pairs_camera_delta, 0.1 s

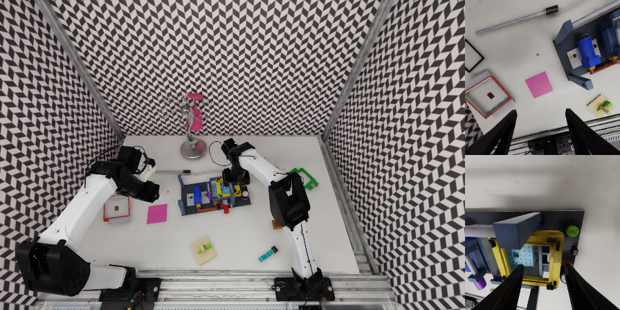R 7 132 935, -12 59 80, 98 -5 19, 62. L -321 149 803, 7 43 90, 97 19 -17, 72. Camera 880, -1 -63 -77

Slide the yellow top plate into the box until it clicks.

R: position x=-6 y=+1 z=+4 rotation rx=+0.7 ry=+0.5 rz=-0.4 grip=+1 | L: position x=+0 y=+0 z=+0 rotation rx=+0.1 ry=+0.1 rz=+0.0 grip=-1
